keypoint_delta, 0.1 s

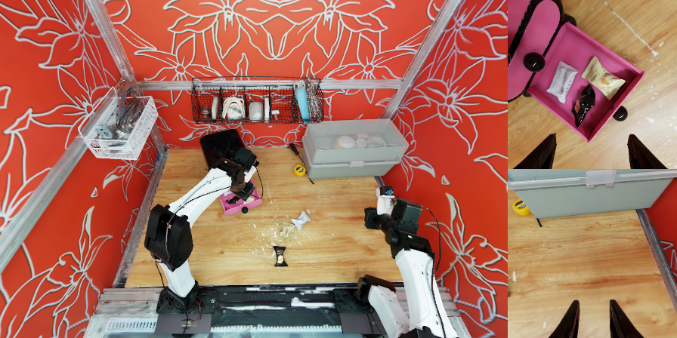R 432 713 387, 8 64 76, 99 -1 -10, 31. L -60 715 488, 2 92 39, 81 22 -55, 65. Camera 874, 0 77 64, 100 1 0

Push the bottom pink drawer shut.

R500500500504500499495500500 L521517470492474580456475512
